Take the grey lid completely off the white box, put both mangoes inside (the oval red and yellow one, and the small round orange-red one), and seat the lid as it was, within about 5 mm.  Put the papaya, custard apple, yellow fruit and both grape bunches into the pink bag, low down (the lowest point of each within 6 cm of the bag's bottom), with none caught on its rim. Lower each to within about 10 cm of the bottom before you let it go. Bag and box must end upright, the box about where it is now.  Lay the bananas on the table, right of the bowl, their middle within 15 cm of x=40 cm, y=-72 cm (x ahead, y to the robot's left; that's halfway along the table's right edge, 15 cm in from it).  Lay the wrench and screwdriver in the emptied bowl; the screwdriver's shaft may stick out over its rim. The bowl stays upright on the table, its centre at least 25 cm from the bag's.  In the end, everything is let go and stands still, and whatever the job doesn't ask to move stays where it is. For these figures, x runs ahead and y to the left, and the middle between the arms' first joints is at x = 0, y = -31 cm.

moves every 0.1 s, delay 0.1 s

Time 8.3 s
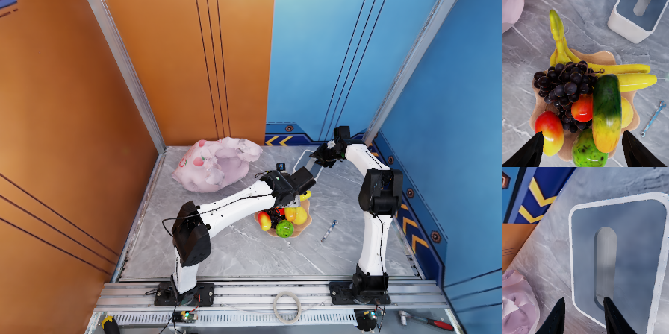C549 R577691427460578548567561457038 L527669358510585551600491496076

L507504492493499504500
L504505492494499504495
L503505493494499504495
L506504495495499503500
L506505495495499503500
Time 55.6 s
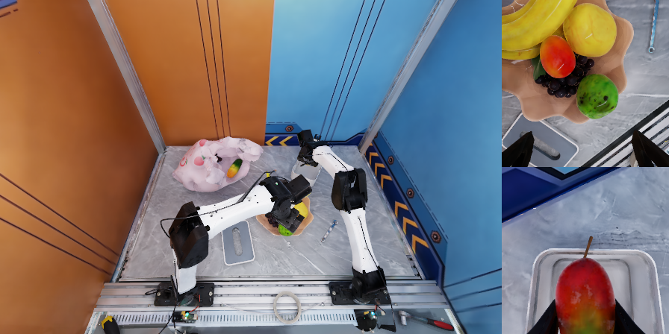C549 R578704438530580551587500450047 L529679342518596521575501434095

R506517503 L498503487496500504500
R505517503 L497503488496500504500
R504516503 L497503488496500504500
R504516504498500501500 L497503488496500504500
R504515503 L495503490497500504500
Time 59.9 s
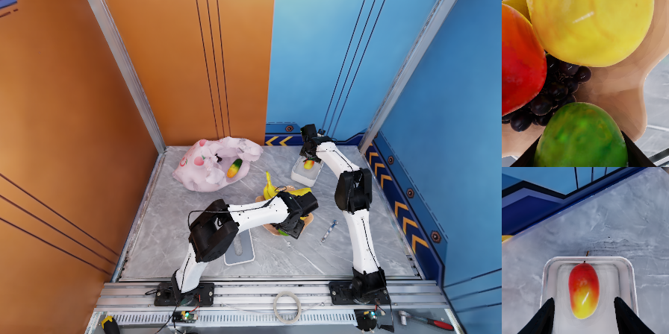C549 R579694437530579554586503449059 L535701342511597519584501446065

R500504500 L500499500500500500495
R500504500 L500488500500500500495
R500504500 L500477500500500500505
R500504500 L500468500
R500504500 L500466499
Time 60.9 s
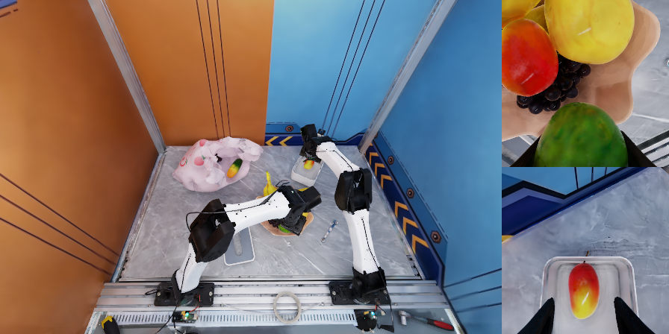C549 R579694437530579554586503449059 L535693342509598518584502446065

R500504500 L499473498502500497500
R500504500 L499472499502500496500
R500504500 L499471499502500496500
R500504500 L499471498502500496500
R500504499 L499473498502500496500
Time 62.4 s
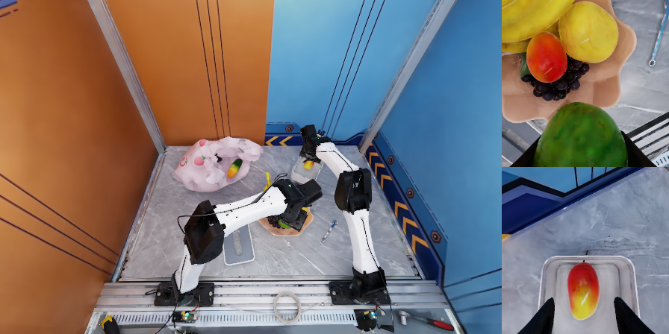C549 R579695437530579554586502449059 L534683341513597520584500446065

L500505499
L500505499
L500505499
L500505499
L500505499
L500505500
L500505500
R496496493500492499500 L492505512501497500500
R492493486500484497500 L484505524502495498500
R487485480500476496500 L476505535503492497500
R482463487506472498500 L475499540505491495500
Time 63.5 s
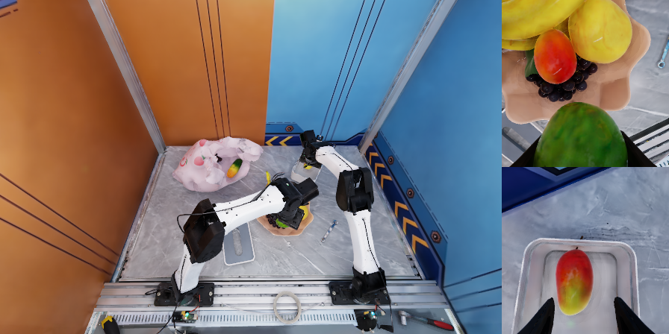C549 R580703431529582549589496455059 L531686345510598519587501450065

R479449494510470499500 L479490539507493493500
R478450494510469499500 L482485538508494492500
R478458491508469499500 L482484538509494491500
R479467487506469498500 L481486539509494492500
R479470485505468498500 L480487539509494492500
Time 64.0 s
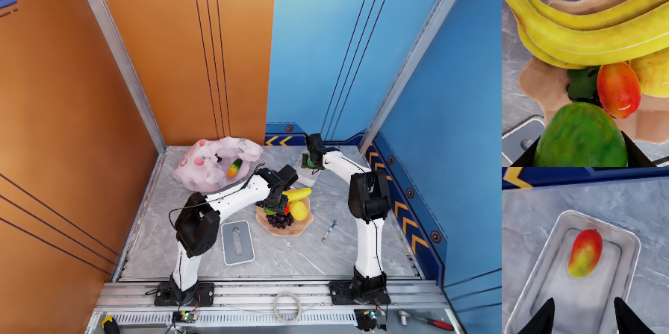C549 R575696424514581557599493487059 L520688360510597524593499464065

R478469485505468498500 L482487539509494493500
R479467485505468498500 L482486539509494493500
R479467484506468498500 L482486539509494492500
R480469482505469498500 L481488540508494493500
R480471480505468498500 L480490540508494493500
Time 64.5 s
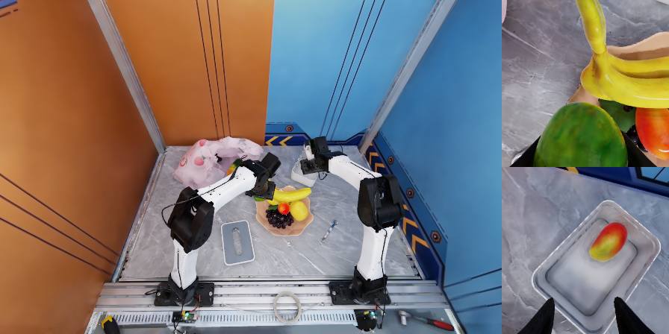C549 R569692416497582558597488521059 L510688376512594531597496476065

R480472480504468498500 L481491540508494494500
R481473477504468497500 L483492541508495494500
R480475475503468497500 L484494542508495494500
R481477472502468497500 L484495544508494494500
R482478471501468498500 L484495546508494494500
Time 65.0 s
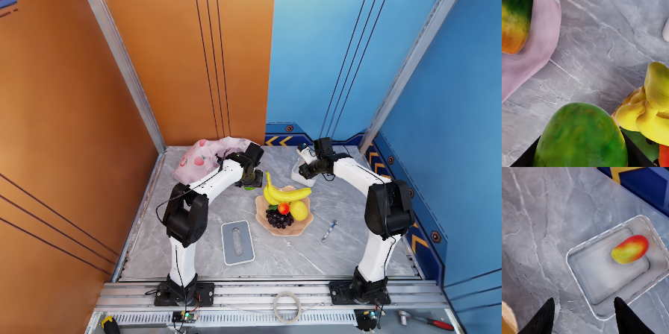C549 R564688409483581555585484550059 L500687388513592537599491487065

R482480470501468498500 L485493547509494494500
R482481469500468498500 L484492547509494494500
R481481467500468498500 L484491547509494495500
R482481467500468498500 L483491547509493495500
R482479467501468498500 L483492547509493495500
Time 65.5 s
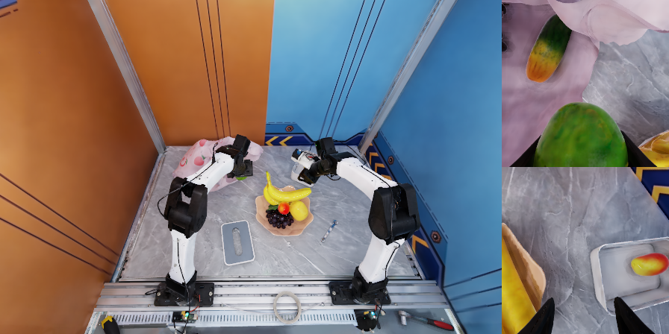C549 R558686399469584544559481579059 L489688405513589543599486500065

R480477468502468499500 L482493546509493495500
R479474468502467499500 L482493546509492495500
R479472469502467500500 L482493547509492494500
R480472469502468500500 L481492547509492494500
R480475467501468500500 L481494547508492494500
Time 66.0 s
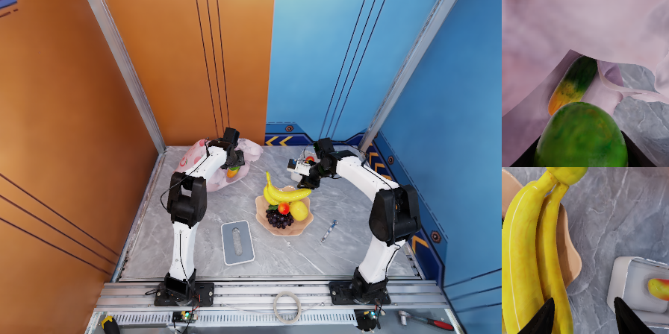C549 R553685390461588529527480594059 L480688420511586550598482510065

R481477465500468500500 L480496546508492495500
R481478465500468500500 L482503542507493495500
R482480465499469500500 L483510538506493496500
R483483464498469499500 L487516533505495497500
R483485463498469499500 L490519530505496497500
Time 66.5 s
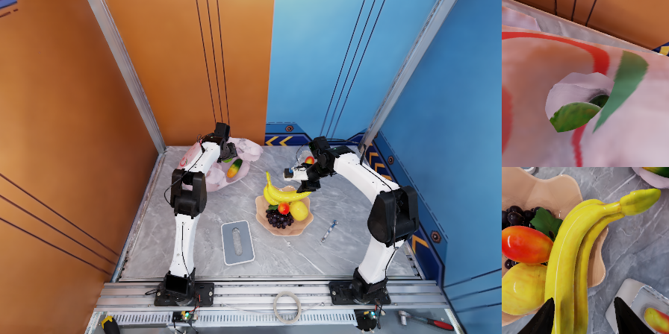C549 R547681380458590515491479597059 L471692434509583554595477521065

R484489465497471499500 L494519525504498498500
R487492468496474499500 L497515521505499498500
R489493472495478500500 L499510519505500499500
R493493479495484501500 L500502516506501499500
R494493480495487501500 L500502516506501499500
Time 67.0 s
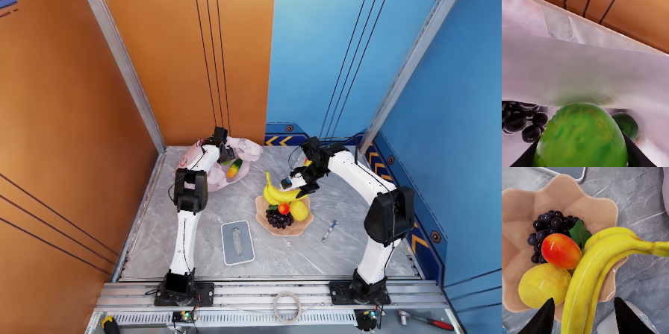C549 R543679372461592503461480590059 L467702439508584553594476524065

R494493482495488502500 L500502515506501499500
R493493482496489502500 L499504514505501499500
R493492483496490502500 L499506513504501499500
R493492483496490502500 L499507512504501500500
R493492484496491502500 L499506512504501500500
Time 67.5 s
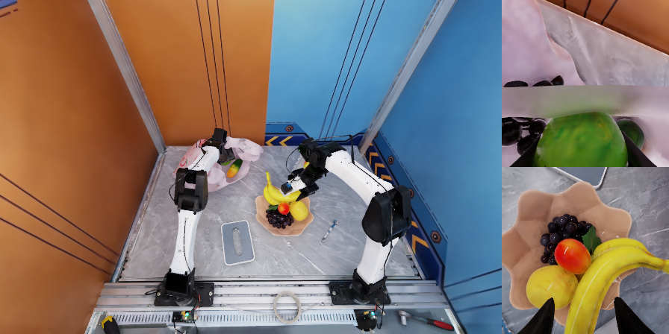C549 R541679369462593497450482584059 L467705440508584554594475524065

R494492485496491502500 L500504513504501500500
R496493487495493502500 L500501512505501500500
R497493489495496502500 L500499512505501500500
R497493490496497502500 L500498510504501500516
R497493490496498502500 L499499509504501500516
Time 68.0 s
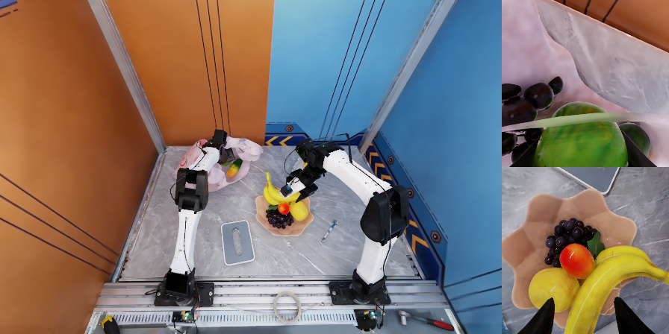C549 R540679367464593495444483581059 L467707441509584554594475524067

R497493491496498502500 L499499509504501500511
R498493491496498502500 L499498509504501500500
R498494492496499503500 L500499508503501500500
R498496494497499502500 L501500506
R499498496 L501498504
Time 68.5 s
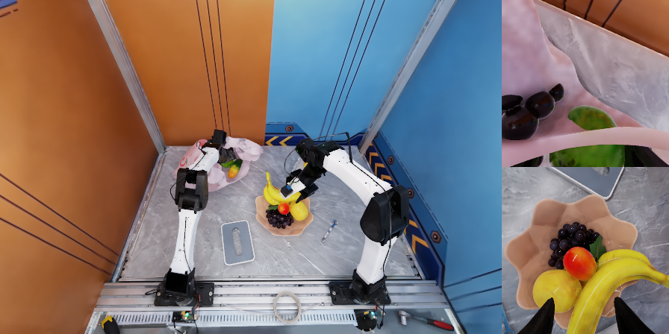C549 R540677365463593492443484580059 L467707443509583555594474524080

R499498499 L501496502
R500500500 L501496501
L501496501
L501497501
L501497500
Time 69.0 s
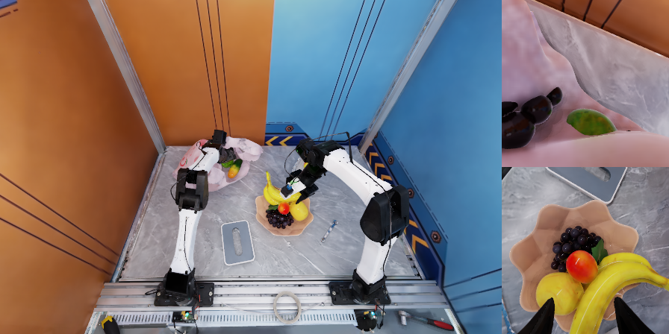C549 R539677364462592490442485580059 L467707443509582556594474523080

hold
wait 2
R499502501499508501500 L501488498501500500500
R498504501499517501500 L502477496503500500500
R497505500498524501500 L503466495504500500500
R497500500499528502500 L504456493505500499500
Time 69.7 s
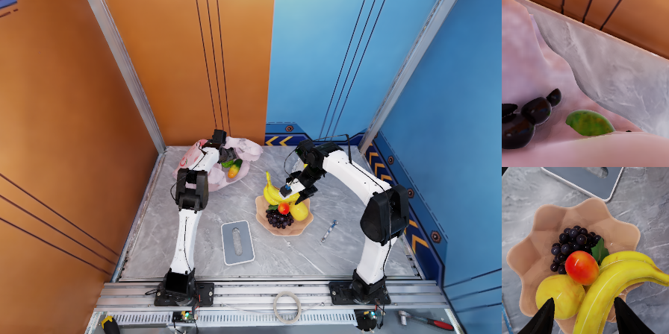C549 R539680364462592491448487585059 L467707444509582556594474523080

R495493503501529502500 L505447492506500499500
R496493505502530502500 L505445490505500499500
R497495506502531501500 L505448489504499499500
R498498506501532500500 L505453487503499499500
R498498507501532500500 L504464489
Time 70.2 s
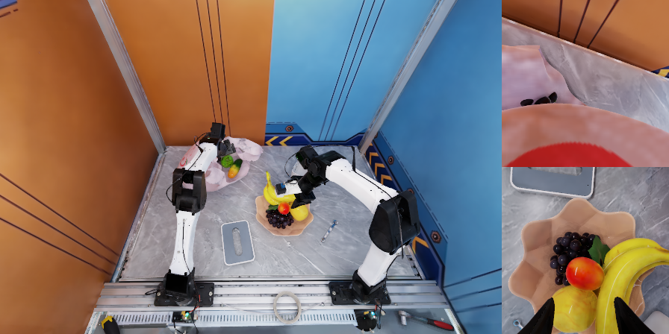C549 R538681363459591500479491597059 L467693443510578562594472521080

R498497508502533501500 L502470492
R499497508502533501500 L501476494
R499496508503533501500 L501479495
R499495509503533501500 L501479495
R499496509503533501500 L501479496
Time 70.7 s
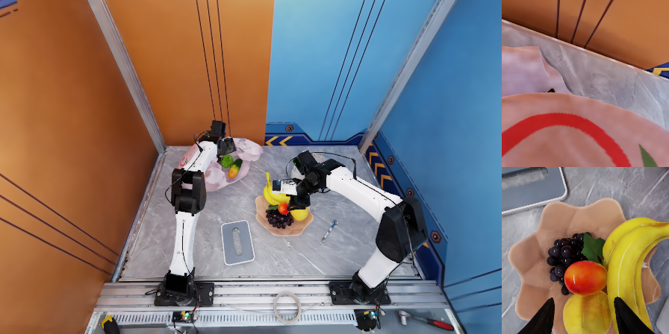C549 R537684362463592510514495599059 L468690442511578561594472520080

R500496510503533501500 L501480497
R500496510503534502500 L501483498
R500495510503534502500 L500491500
R500494509504534502500
R500494510504534502500 L499506500
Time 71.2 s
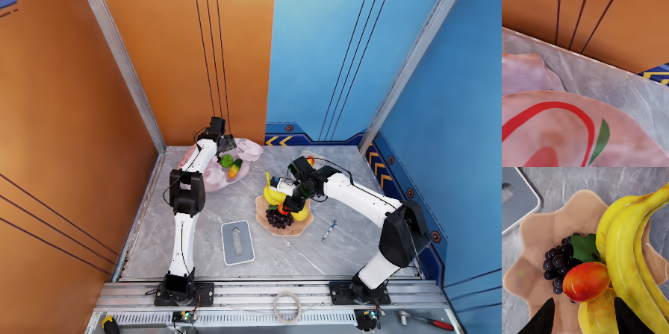C549 R536686362469593519547497588059 L469683441510576564593470520080

R501494509504534502500 L499507499
R502494510504534502500 L500507500
R502495509504534502500 L500506500
R502496509504534501500 L500506500
R502498509504534501500 L500506500
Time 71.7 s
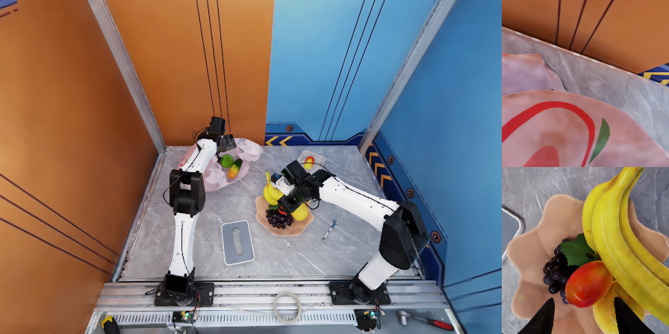C549 R534687362477594526573499569059 L468683441510576564593470521080

R502499510503534501500 L500506500
R502501510503534501500 L500506500
R502502510502534500500 L500506500
R501501510503534500500 L500506500
R501507511504530500500 L500506500
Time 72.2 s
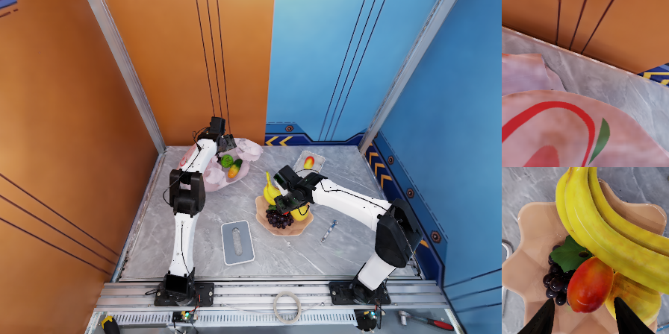C549 R534690361489595530593500535059 L468683441510576564593470521080

R503515510504526500500 L500506500
R504522510505518500500 L501506500
R504527510506512500500 L500506500
R503519509506507499500 L500505500
R502511509505505499500 L500505500
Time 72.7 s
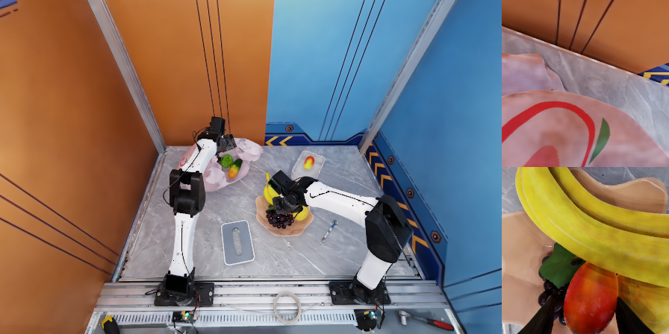C549 R534696362495595531599500515059 L468683441510576564593470521080

R502510506503504499495 L501505500
R503510505503503499495 L500505500
R502510504503503499490 L500504500
R501510504502502499490 L500502500
R501509502501502499490
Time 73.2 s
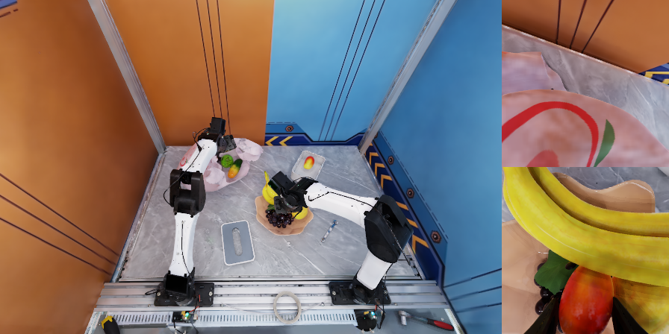C549 R534696364497594535599499512051 L468684441510577563593471521080

R501508501500501499490
R501508500500501499490
R501508499500501499490
R501508499499501499495
R502508498499501499495
